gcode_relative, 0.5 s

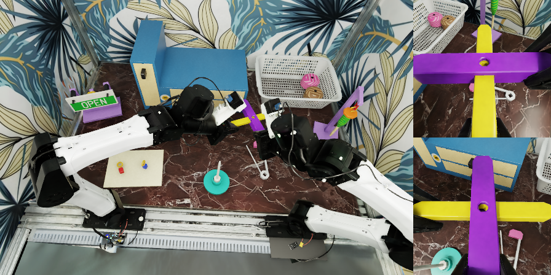R 200 -146 270, 72 33 -61, 40 -91 -2, 24. L 227 -70 261, 33 -79 -52, -92 -39 1, 17. Camera -173 6 848, 52 0 -86, 4 -100 2

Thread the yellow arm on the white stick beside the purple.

T1 G91 G1 X0.6 Y0.6 Z1.0 A0.7 B-0.4 C-0.1 S0.0
T2 G91 G1 X-5.5 Y10.5 Z0.2 A0.0 B0.0 C0.0 S0.0
